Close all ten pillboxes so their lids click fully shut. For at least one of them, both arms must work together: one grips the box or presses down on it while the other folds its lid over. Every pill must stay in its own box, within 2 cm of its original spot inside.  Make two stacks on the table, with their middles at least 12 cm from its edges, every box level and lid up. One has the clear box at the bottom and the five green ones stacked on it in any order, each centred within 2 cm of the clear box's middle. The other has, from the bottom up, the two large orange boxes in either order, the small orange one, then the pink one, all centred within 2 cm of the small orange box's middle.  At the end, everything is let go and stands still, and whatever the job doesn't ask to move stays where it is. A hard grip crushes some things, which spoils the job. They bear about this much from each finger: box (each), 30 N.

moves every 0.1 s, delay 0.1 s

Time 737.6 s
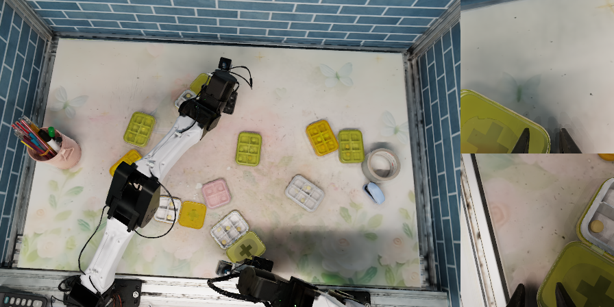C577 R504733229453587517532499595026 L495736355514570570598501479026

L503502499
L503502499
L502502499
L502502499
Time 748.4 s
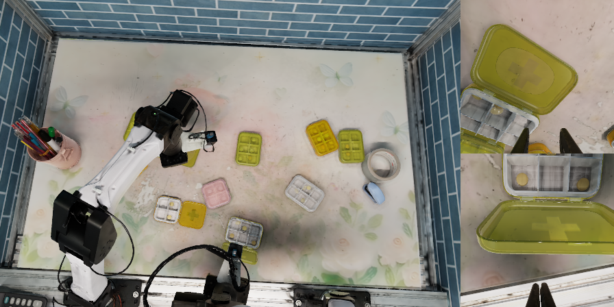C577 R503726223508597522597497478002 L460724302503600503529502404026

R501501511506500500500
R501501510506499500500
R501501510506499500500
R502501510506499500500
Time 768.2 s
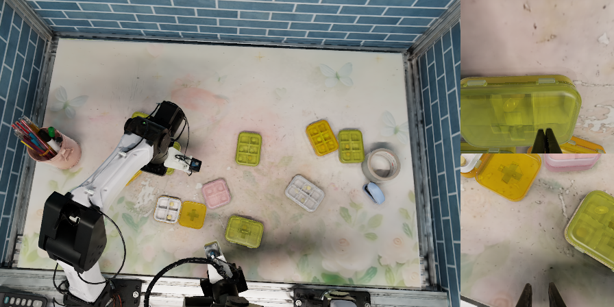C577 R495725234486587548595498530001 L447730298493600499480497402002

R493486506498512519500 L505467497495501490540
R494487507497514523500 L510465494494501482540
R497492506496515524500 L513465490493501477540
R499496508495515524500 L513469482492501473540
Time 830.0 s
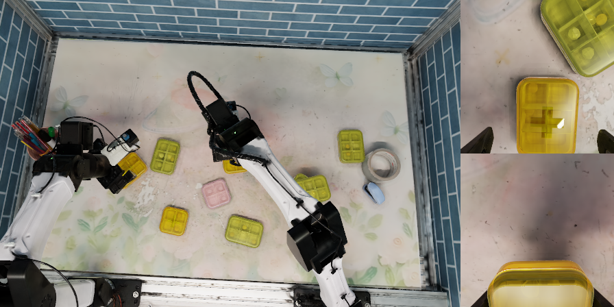C577 R506724308500599510599499512070 L426723294527592529572500430088

R500532500 L497523492
R498531503 L497523496501503500500
R496523506 L498520503502503500500
R496521506 L499520505502503499500
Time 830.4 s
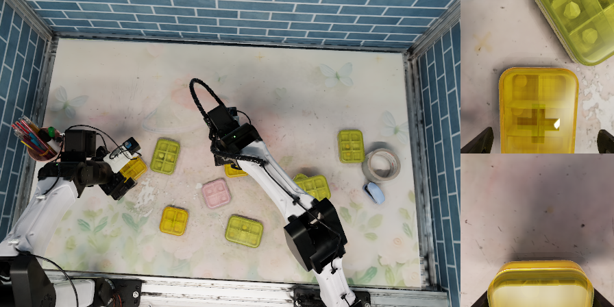C577 R506732307500600509599498512070 L425731290527592527571500430088

R498517504 L500519505
R499515502 L500519503
R499513501 L501513502500501499489
R500512501 L501508502500501499489
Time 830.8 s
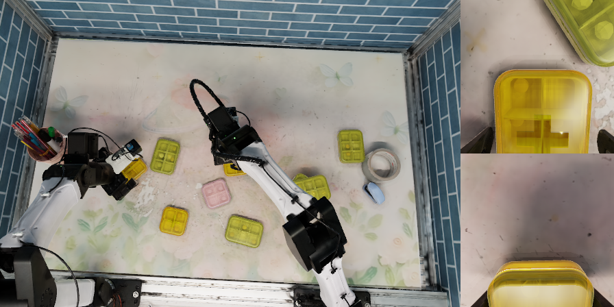C577 R506733308499599511599499512070 L425735291527592528571501429086

R500512500 L501506501500501499493
R500511499 L501505501
R500507499 L501505499
R500502500 L501505499
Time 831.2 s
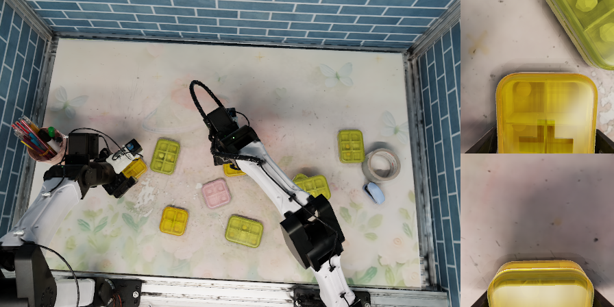C577 R506736308500599510599499512070 L425735292527592529571502429078

R500502500499500500514 L501505499498501499489
R500502500499500500512 L501504499498501499489
R500501500499500500506 L500502499499501499493
R499501499
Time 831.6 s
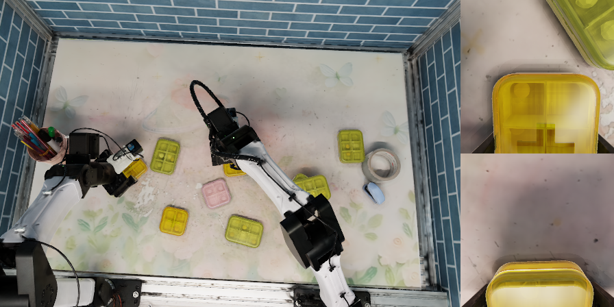C577 R506736308500599510599499512082 L425736291528592528570501429070

hold
hold
L500501500500500500507
hold
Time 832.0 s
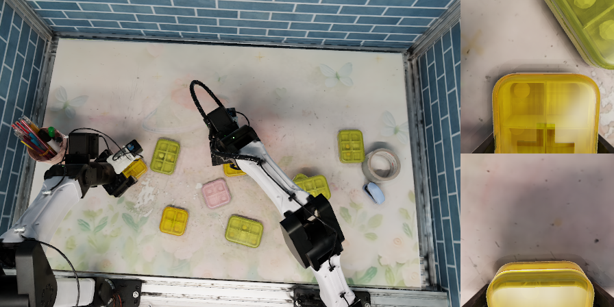C577 R506736308500600510599499512081 L425736291529592528570500428070

R500495499
R501490499
R500481500 L500491493496499500500
R500473500 L500481486493499500500
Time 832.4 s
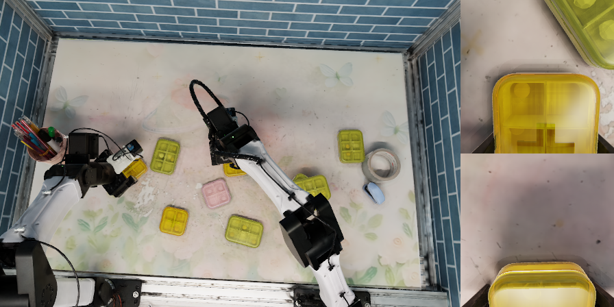C577 R506736308500600509599499513081 L425736291529592528570500428070

R506461494498500498508 L500466488493495500500
R513453487495500496508 L500454495497492501500
R517449489495500496500 L506448506502484501500
R519447495498499497500 L513449511506478502500
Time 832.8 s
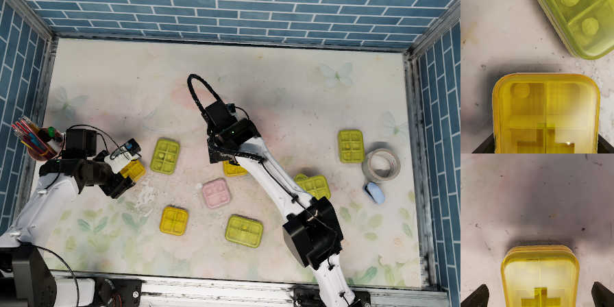C577 R506727307501600507599498513088 L425730289528593522572495431070

R529457501 L526461509505475502500
R539467504500498499500 L535472507504475502500
R540474503 L532478507504476502500
R541474503 L532480508506476502500
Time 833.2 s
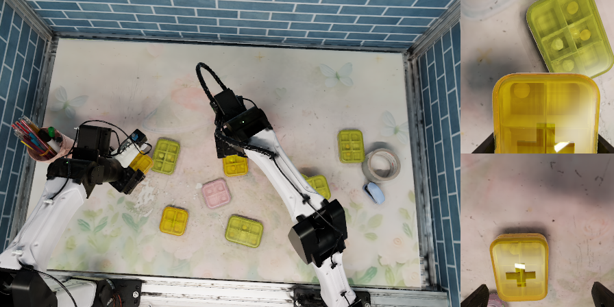C577 R515720309504600503599496513088 L437722290522594527583497445070

R541472501503498501500 L533480511507476501500
R543472501503498502500 L537481512508476501500
R532473503504498502500 L528481513508480500500
R533475504504499502500 L527485513507479500500
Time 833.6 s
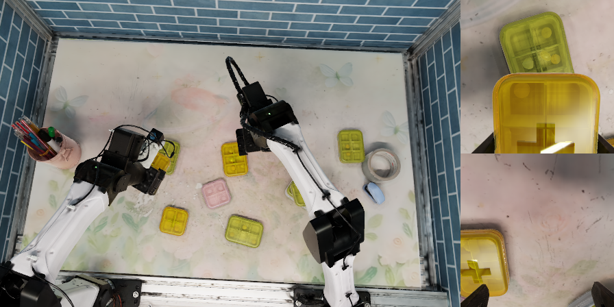C577 R527719310505600500599495513088 L448721289517594530590498456070

R535478502503498501500 L528488511506477501500
R541478500502499501500 L534488511506476502500
R534477500503499501500 L530488509506480501500
R537476500503499501500 L527488508505479501500
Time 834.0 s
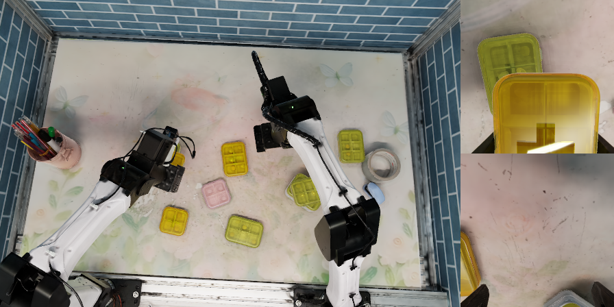C577 R538719311505600497599496512088 L459721290511594533595500470070

R537477498502499501500 L526488506505478502500
R542477497 L531489506505476503500
R534478496 L525489503505481503500
R536478496501499501500 L525489503504480503500
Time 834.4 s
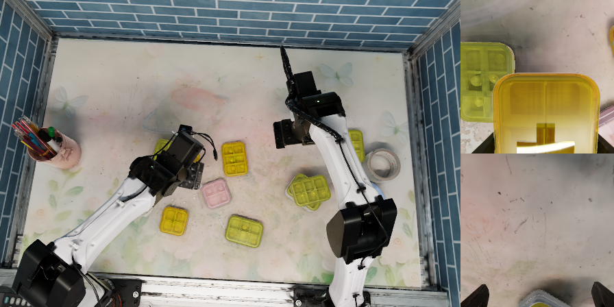C577 R553719313505600496599496511088 L473721290504594534599501486070

R536477496 L524489503504479503500
R540477497501499501500 L531489504505478503500
R532477498 L523489501505482503500
R534478501502499501500 L523491501505483503500
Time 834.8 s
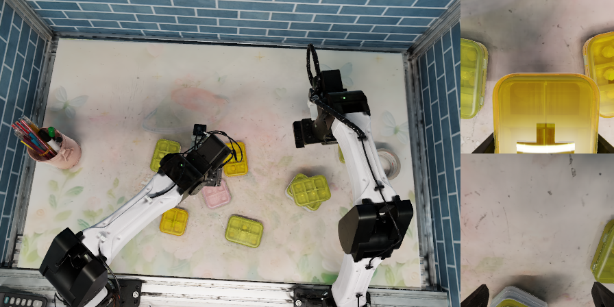C577 R563718312504600493599497510088 L482721291498594534600502500070

R534481503502499501500 L524492503505483504500
R538483504 L531494506505483503500
R532490502501500501500 L524494504505486503500
R531500501 L521494502505490502500
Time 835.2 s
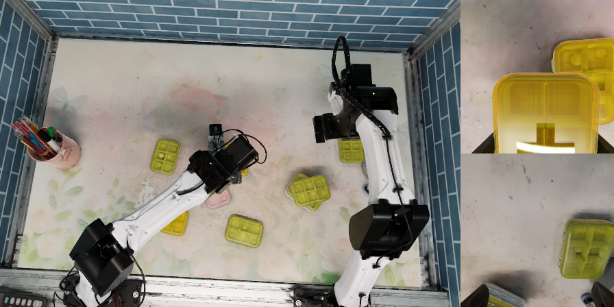C577 R575714315503600496600497509088 L494722291493594534599503512070

R527505502500500501500 L516493504506493502500
R525505505501500501500 L518493507507495501500
R523503506502501501500 L516494508507496501500
R518498507504501501500 L512493505506497502500
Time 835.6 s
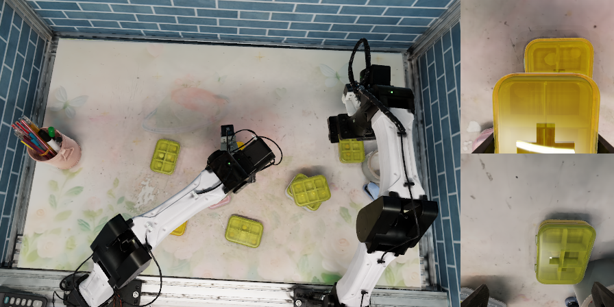C577 R585718315502600492600498507088 L501724292493594534599502516070

R512498505503501501500 L505490504506497502500
R507499503 L499488504506497502500
R506501502502501501500 L496488504506497503500
R506502501 L497488504506497503500
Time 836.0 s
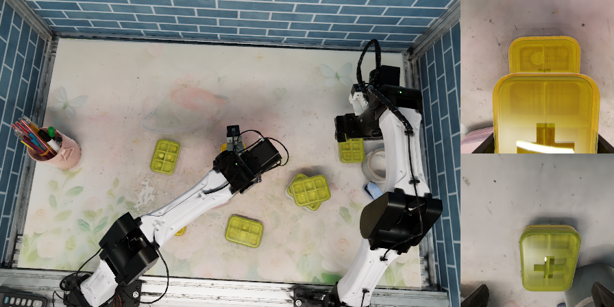C577 R589720316502600493600499506088 L504725292493594534599502516070

R506504499500502500500 L497488504506498502500
R506505498 L498488504506498502500
R505506497499502500500 L498489504505498502500
R506504497 L499490503504498501500
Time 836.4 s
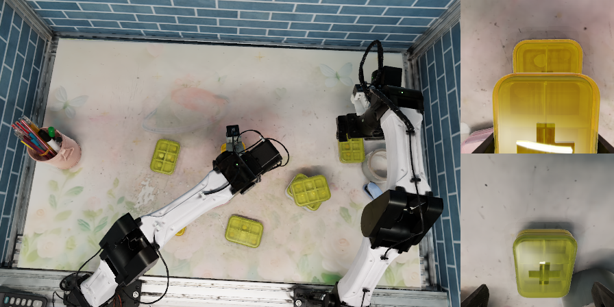C577 R590723316501600493600499505088 L504724292490592537598503517070

R505501497 L499492502
R503499498 L499496501
R502498498 L499497500
R501498497 L500498499
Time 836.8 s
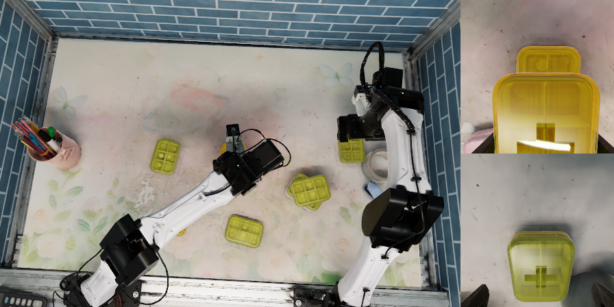C577 R591724316501600493600499504088 L503723293489591539598504519070

R501498497 L500498499
R501498497 L500498499
R501496498 L500498499
R502495499 L500498499
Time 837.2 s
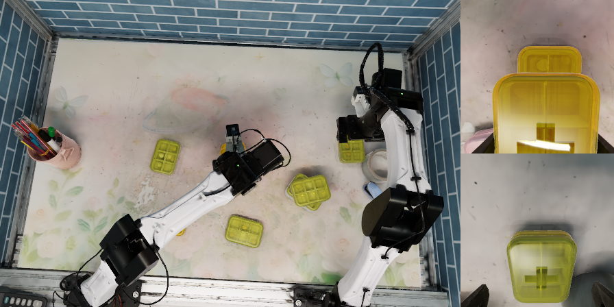C577 R591724315501600492600499504088 L503723293489591539598504519070

R502494500 L500498500
R501494500 L500498499
R500494500
R500494501
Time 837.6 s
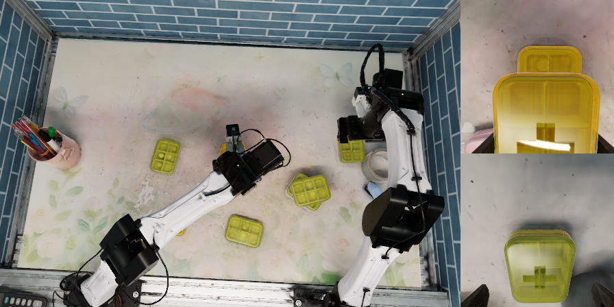C577 R592725315501600492600499503088 L503723293489591539598504519070

R500494501
R500494501
R500494501
R500494501
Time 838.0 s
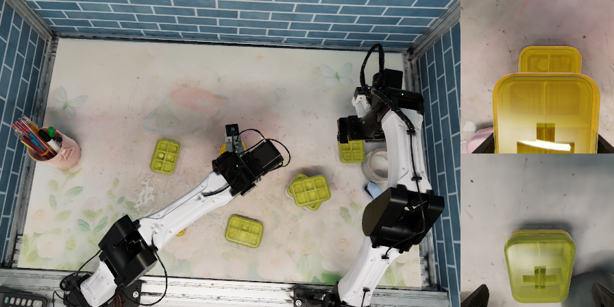C577 R592725315501600492600499503088 L503722293489591539598504519070

R500495501
R500497500
hold
hold
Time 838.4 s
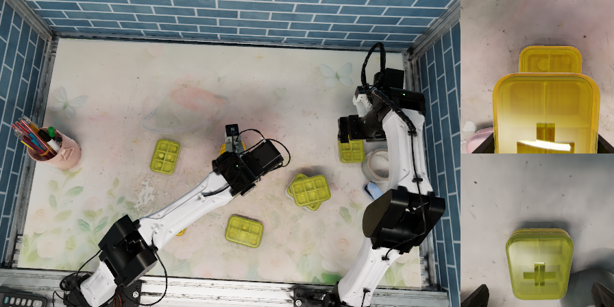C577 R592723315501600493600499503088 L503722293489591539598504519070

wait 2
R500509498 L502506508
R500518495 L503511515
R500526495 L504516520499501500500
R501529498501501500500 L505523523
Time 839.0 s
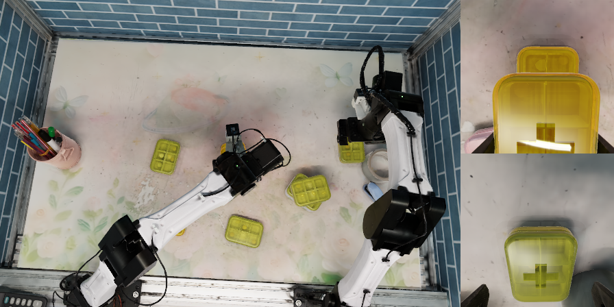C577 R591726313501600491600499503088 L504722294491591540598502519070

R502525504 L502531520
R503522506503501500500 L499534513498501503500
R503517507503501500500 L500529508498502503500
R503517506 L501526505499502502500
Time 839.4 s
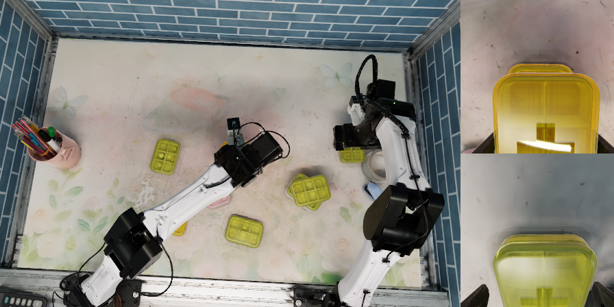C577 R591733312501600491600499503088 L505725298492591540598501519070

R502515503501501500488 L499524504498501503500
R501513501500501501488 L497524502497501503500
R501512500499500501493 L497521502497501503500
R500510500 L497521502497501504500
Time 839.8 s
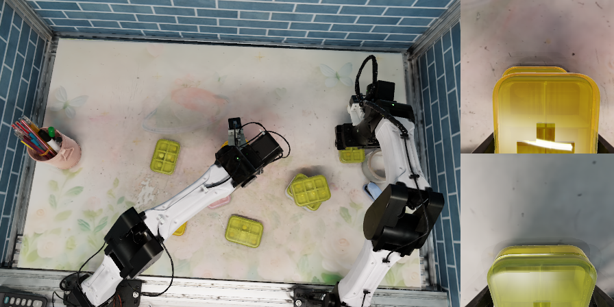C577 R592734313501600494600499503077 L506726299493591541598499518070

R500509500 L496521502497501504500
R500509499 L496521502497500504500
R500509499498501501490 L496518502498500503500
R500509499498501501490 L497510502
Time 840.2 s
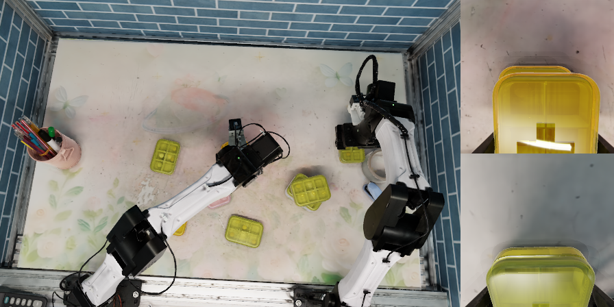C577 R592734314502600494600499503072 L505730299491592539598502517071

R499509498498500501494 L499504502
R499509498 L499504502
R499508498 L499504502
R499508498 L499504500
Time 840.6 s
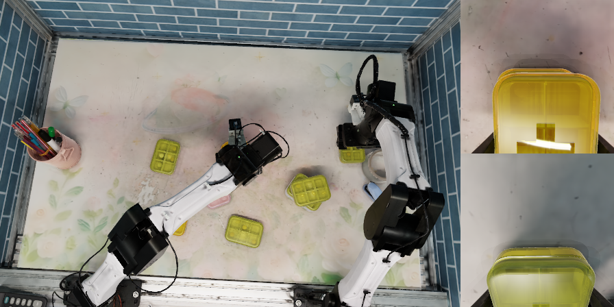C577 R592734314501600494600499503070 L505730299491592539599502517070

R499508498498500501507 L499504500499500501519
R499508498 L499504500499500501519
R499508498 L499502499499500501512
R499508498 L501495499
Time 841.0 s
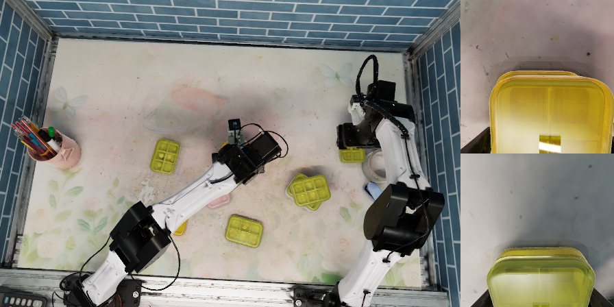C577 R592734314501600494600499503070 L504733300490592538598504518088

R499508498 L503491499
R499508498 L502491499
R499508498 L502491499
R499508498 L502491499
R498496492496501501500 L502486499
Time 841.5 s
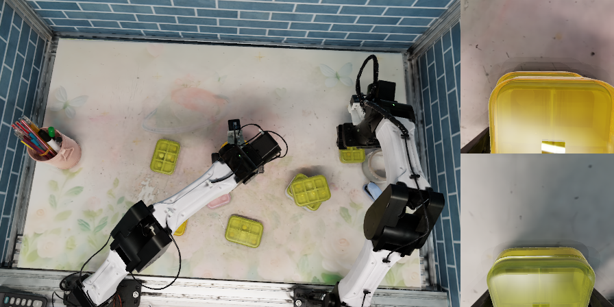C577 R592734314501600494600499503070 L504734300489592538598504518088

R497484487493501502500 L502482500
R496472487494504501500 L501475500
R496460488495507501500 L500470500
R495454491499514500500 L498464497
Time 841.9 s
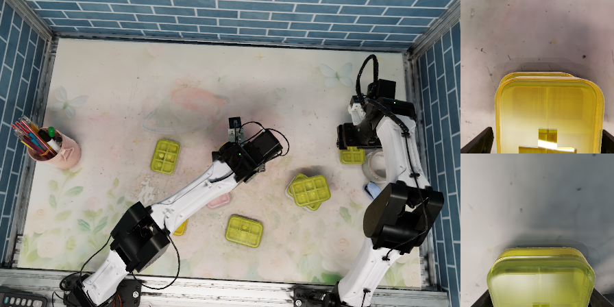C577 R592733312500599490600500501070 L505730300490592538598504518088

R493452494502520499500 L495458495500501500500
R488452489502525498500 L488459488500503500500
R485446486504527498500 L480462482500505500500
R482442487506526497500 L472472473500506500500
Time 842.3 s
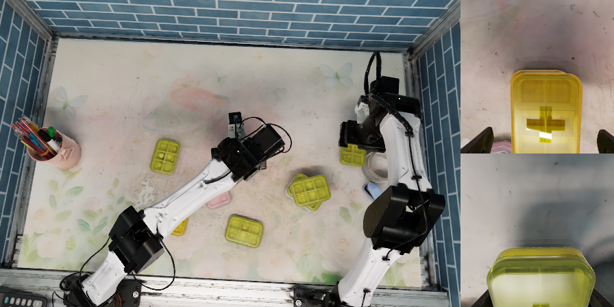C577 R591728309498599486598500482070 L504720299491592539599503516088

R480442487507524497500 L468482469500507500500
R480450485506521497500 L471492471500507499500
R481460482504519498500 L475496473501507498500
R481465481503519498500 L477497474502507497500
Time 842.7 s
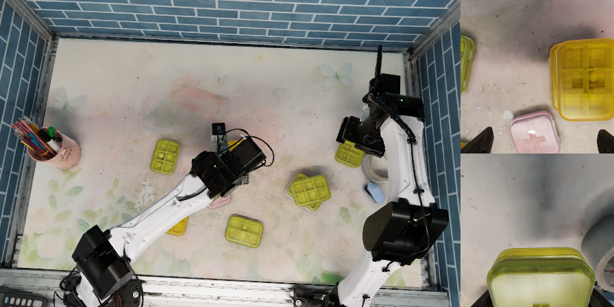C577 R586718306497599490592499460070 L492714289490592537599506511088

R481465481504519498500 L476497472502508496500
R485466486505515498500 L485495481502506496500
R485467485506515498500 L485495481503506496500
R484469484506516498500 L483498479503507496500
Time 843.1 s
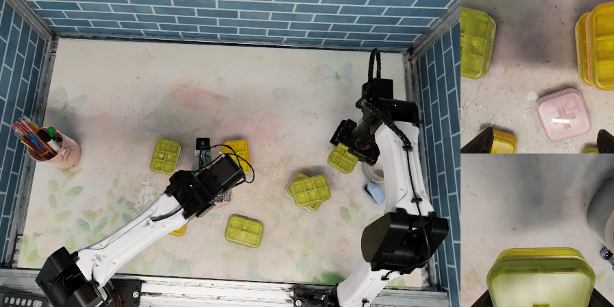C577 R581715301496599489584497446070 L483713281493592538600505505088

R481471482505517498500 L474502470501508498500
R485471489506513498500 L482499478501506498500
R484473489507514498500 L484498480502506497500
R484476485507516498500 L481502477502507497500
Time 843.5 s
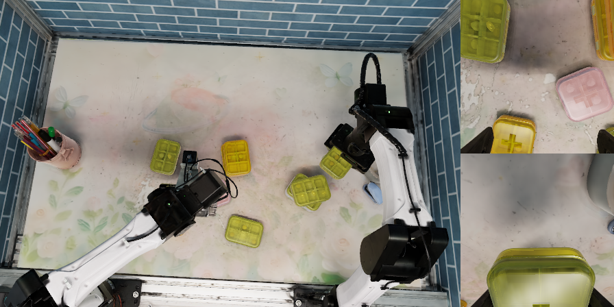C577 R576713296494599489575497434070 L475712273496592539600504499088

R481477481506518498500 L472507469500508498500
R485475488507514498500 L481503477501506498500
R484476489508515498500 L484508481501506498500
R483480486507518498500 L483517480501507498500
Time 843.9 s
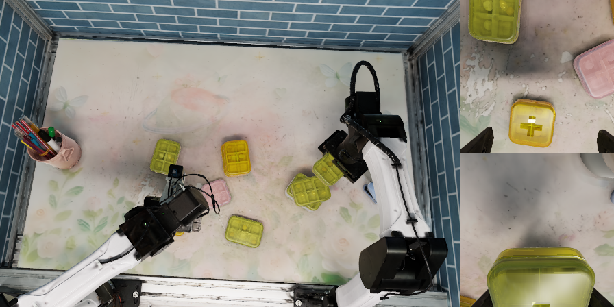C577 R571712291494599489564496424070 L467713265500592539600503493088

R482482483506518498500 L479523477500507499500
R478481481507522498500 L482524479501507498500
R478482480508523498500 L489523485502507497500
R482482484507520498500 L495520490502505497500
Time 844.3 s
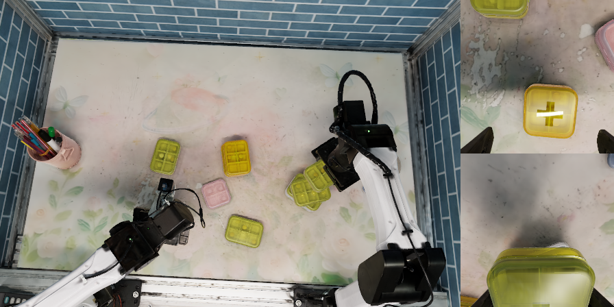C577 R565713285493599490550494414070 L459719258501592538599504488088

R484483486507519498500 L501512496501504498500
R487484490507517498500 L506504501502502497500
R487486487506516498500 L506502501502502497500
R489484489507514498500 L504503500
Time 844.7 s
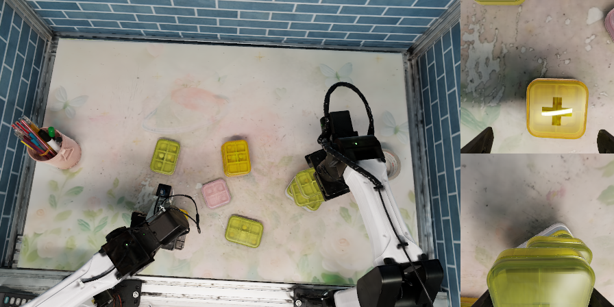C577 R559713280493599491534494406070 L457722256502592539599504485088

R493483493507510499500 L503503500
R495483493507506499500 L502503499
R495483493506504499500 L501503499
R494484491506502498500 L500502499
